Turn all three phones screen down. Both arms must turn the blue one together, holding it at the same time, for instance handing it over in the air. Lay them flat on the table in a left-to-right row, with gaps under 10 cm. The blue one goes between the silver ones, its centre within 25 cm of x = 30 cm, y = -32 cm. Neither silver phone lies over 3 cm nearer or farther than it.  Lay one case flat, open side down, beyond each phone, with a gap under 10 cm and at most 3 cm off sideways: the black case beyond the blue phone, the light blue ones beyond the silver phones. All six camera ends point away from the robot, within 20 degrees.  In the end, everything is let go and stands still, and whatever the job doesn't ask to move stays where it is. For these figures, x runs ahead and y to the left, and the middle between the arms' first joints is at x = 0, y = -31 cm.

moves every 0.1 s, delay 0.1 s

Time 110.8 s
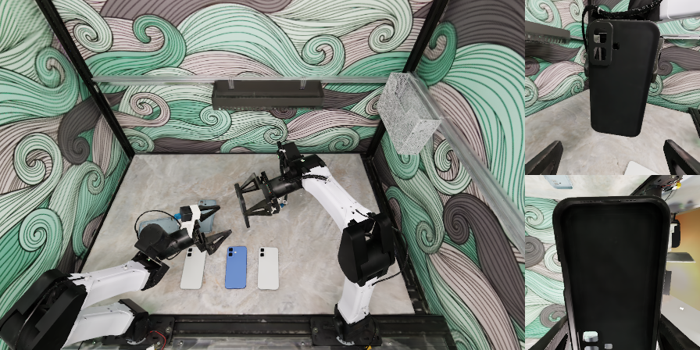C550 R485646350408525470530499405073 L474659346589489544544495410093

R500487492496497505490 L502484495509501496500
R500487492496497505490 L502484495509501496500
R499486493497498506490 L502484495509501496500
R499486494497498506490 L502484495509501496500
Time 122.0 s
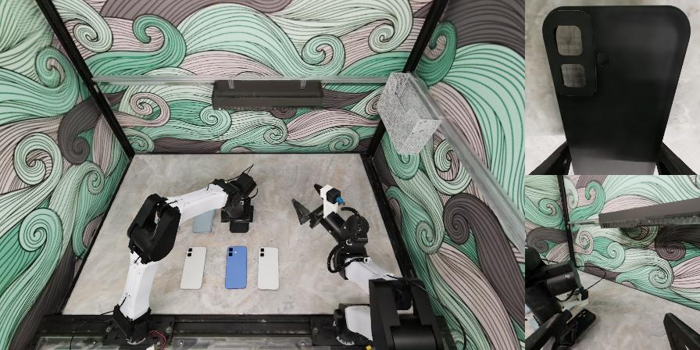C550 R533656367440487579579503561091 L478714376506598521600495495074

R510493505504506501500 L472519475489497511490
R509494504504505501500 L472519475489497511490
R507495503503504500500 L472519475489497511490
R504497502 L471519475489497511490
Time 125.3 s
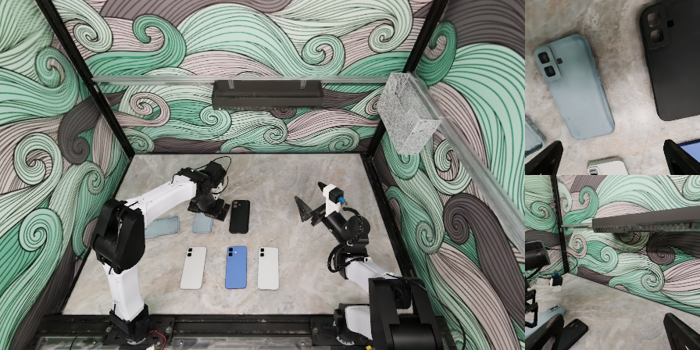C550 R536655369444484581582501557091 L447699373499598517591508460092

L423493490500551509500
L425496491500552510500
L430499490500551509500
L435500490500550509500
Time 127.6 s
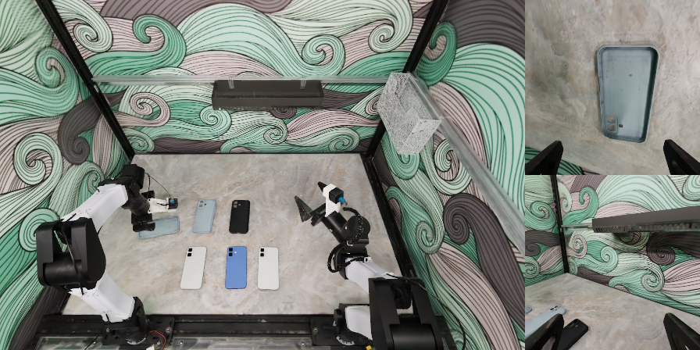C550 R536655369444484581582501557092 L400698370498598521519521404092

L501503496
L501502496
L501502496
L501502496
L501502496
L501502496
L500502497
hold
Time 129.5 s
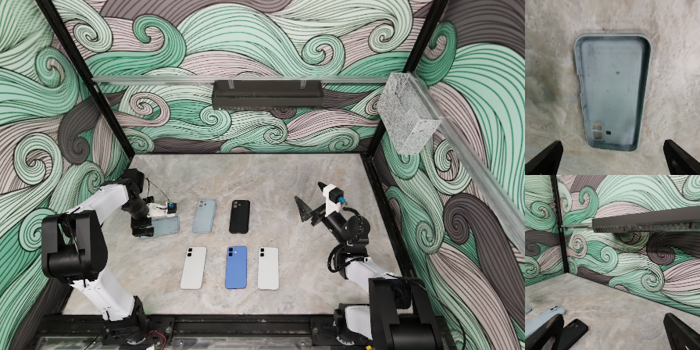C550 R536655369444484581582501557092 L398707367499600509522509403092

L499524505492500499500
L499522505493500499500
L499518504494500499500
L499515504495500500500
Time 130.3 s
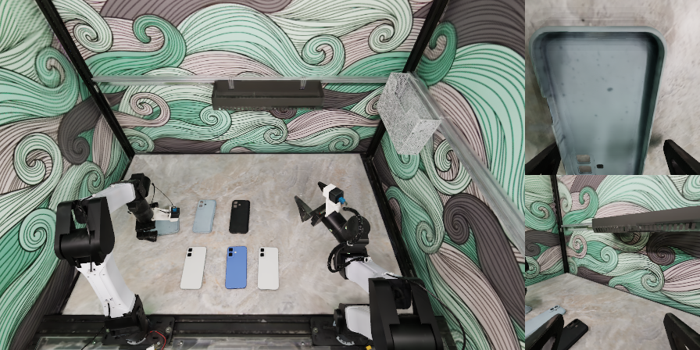C550 R536655369444484581582501557092 L397716367501600499522498402092

L499511504497500500500
L500510503497500500500
L500510502497500500469
L500510502497500500469
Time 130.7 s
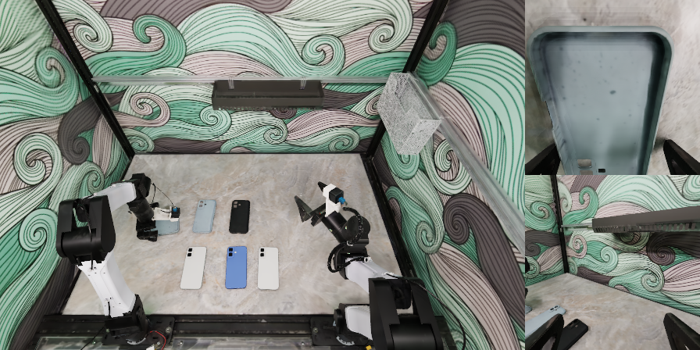C550 R536655369444484581582501557092 L397717368501600499521499402078

L500510500496500500484
L500509499496500500489
L500509499497500500489
L500509499498500500489
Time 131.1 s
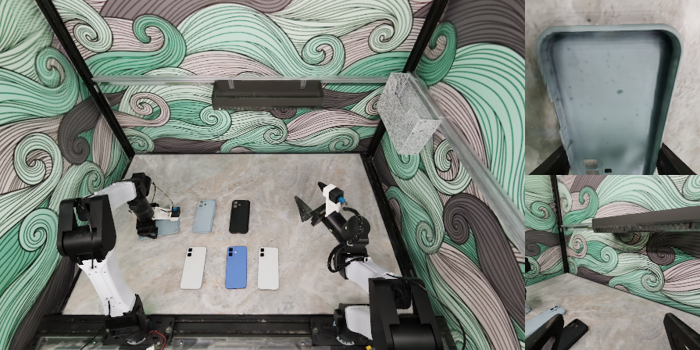C550 R536655369444484581582501557092 L397717368501600498521498402073

R487500493500495500500 L500504499
R475500485500490500500 L500499499
R450500469500481500500 L501488499
R430503456499473500500 L501477499498499499490
R419508448497468500500 L507466499499494497490
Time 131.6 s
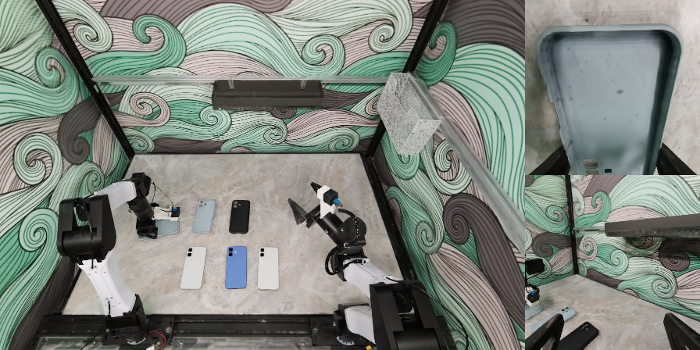C550 R523652362432480571573499569092 L397715368501600497521496402073

R418512447495467499500 L512459498501489495490
R434513457495473499500 L521457494502480492490
R450512467495480499500 L529459492503474489490
R473508484497489499500 L538460491501467484490
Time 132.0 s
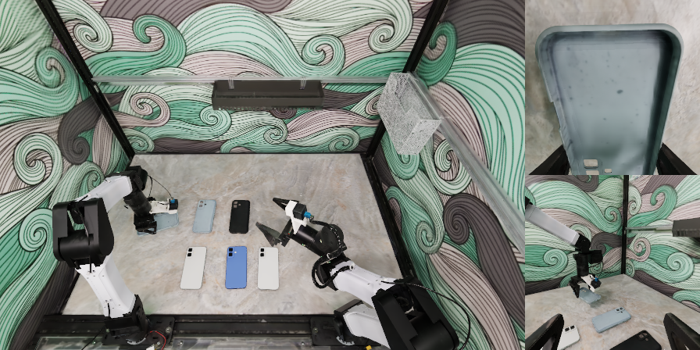C550 R499655346413483546547500588092 L400705367507600499535497406073

R487501493499495500500 L545461490500462481490
R495498499 L553460488495456476490
R496499500 L557457488492452473490
R497499500 L562455485486449470490
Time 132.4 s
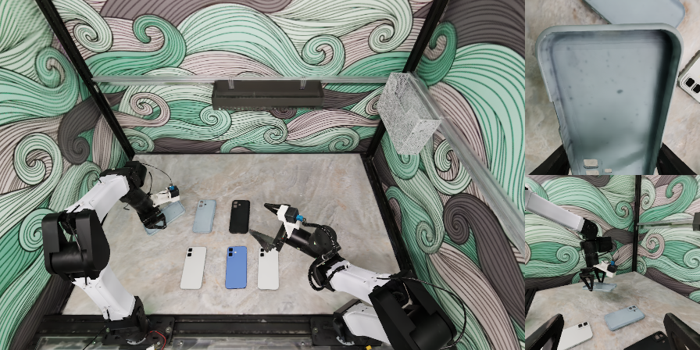C550 R497655345411484544544501590092 L414694365525597505566487426073

R496499500 L565453485481448467490
R497499500 L568450485474448465490
R497499500 L570447486469449464490
R497499500 L571445486462451464490
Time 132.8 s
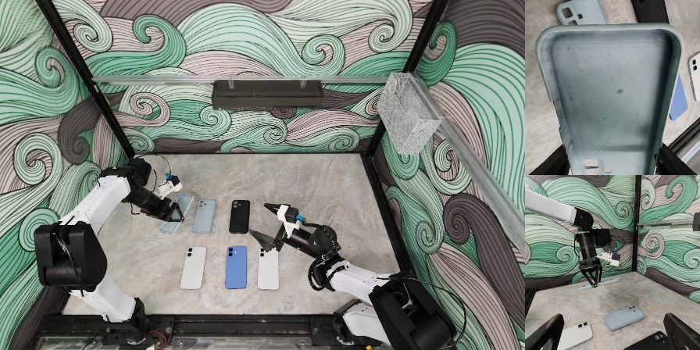C550 R497655345411484543544501590092 L432682360550586505583454470073

R497499500 L571442486457454464490
R497499501 L570442486452459466490
R497499500 L569442486447463468490
R497500500 L567443485444470471490
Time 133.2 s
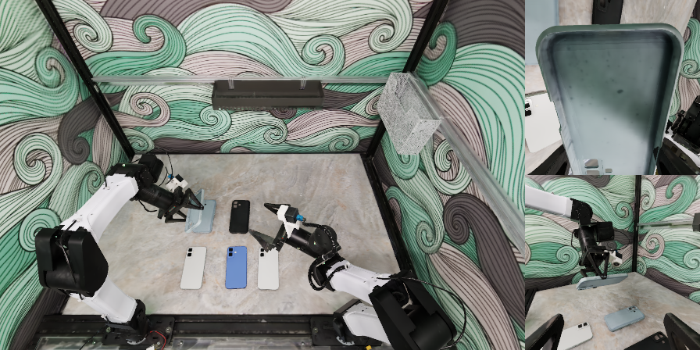C550 R497655345411483543544500590092 L453668356573568497566430528073

R497501500 L564445486441475473490
R497501500 L559450488441481477490
R497501500 L556456490440485481490
R497501500 L550460491444490485490
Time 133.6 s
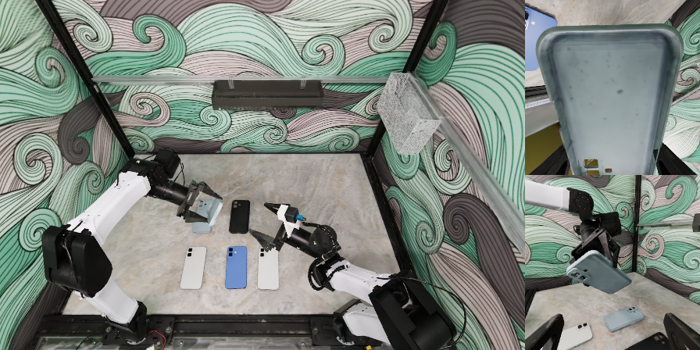C550 R497655345411483543544500590092 L471655351587546483542448574073

R497501500 L546462492448494487490
R498500500 L539465494455497490490
L534469495460500491490
L525474496469501493490
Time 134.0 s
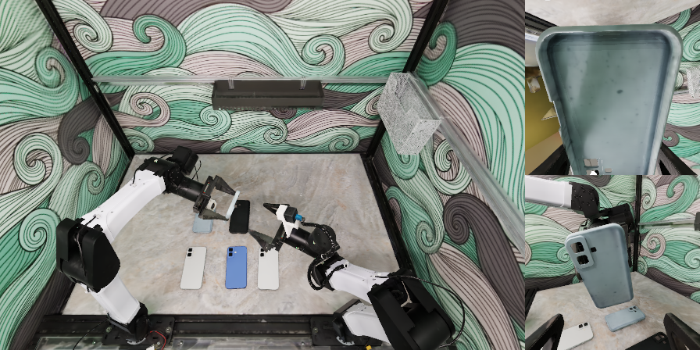C550 R496655345411484543543501590092 L483648349591529472534483592073

L519479497477502494490
L512483499485502495490
L508486499491502496490
L506489499494502496490
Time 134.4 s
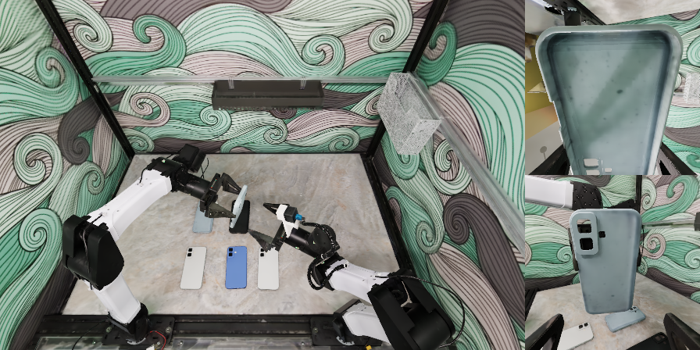C550 R496655345411484543543501590092 L486645348592523468533498594073

L505491499496502496490
L505492499497502496490
L505492498498502497490
L505493498498502497490
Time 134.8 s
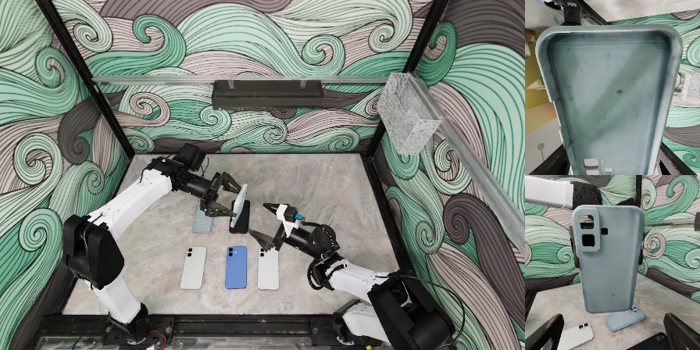C550 R496655345411484543543501590092 L486644349592522468533499594073

L504493498498502497490
L505493498498502497490
L504493497498503497490
L504493497498503497490
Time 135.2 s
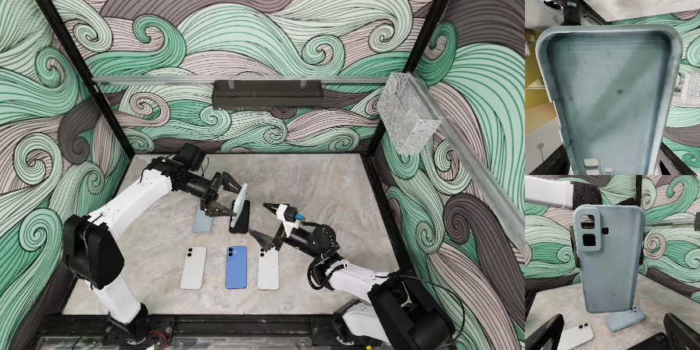C550 R496655345411484543543501590092 L486644349592522468533499594073

L504493497498503497490
L504494497498502497490
L504494497498502497490
L504494497498502497490
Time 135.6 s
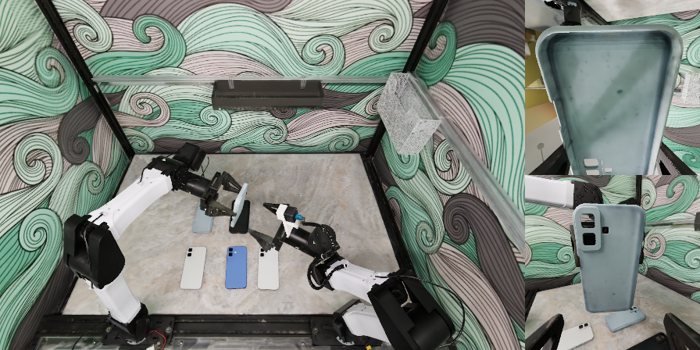C550 R496655345411484543543501590092 L486644349592522468533499594073

L504494497498502497490
L504494497498502497490
L504494497498502497490
L504494496498502497490
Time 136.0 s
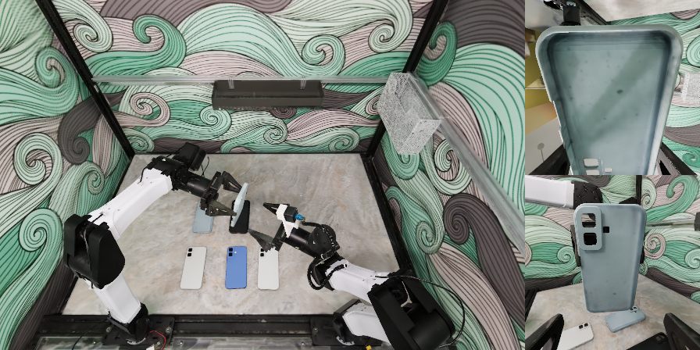C550 R496655345411484543543501590092 L486644349592522468533499594073

L504494496497502497490
L504495496497503497490
L503495495497503497490
L503495495498503497490
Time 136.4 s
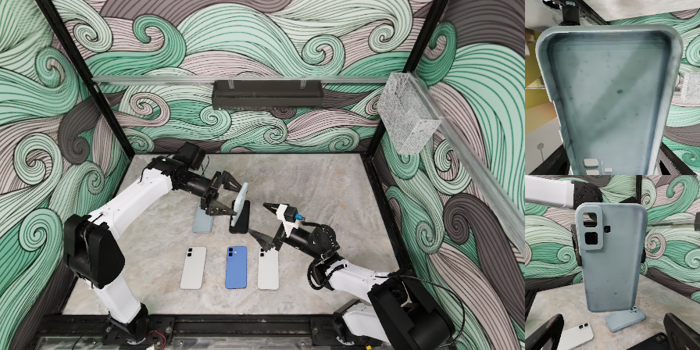C550 R496655345411484543543501590092 L487644349592522468533499594073

L504494496498503497490
L504494497498502497490
L504494497498502497490
L504494497498502497490
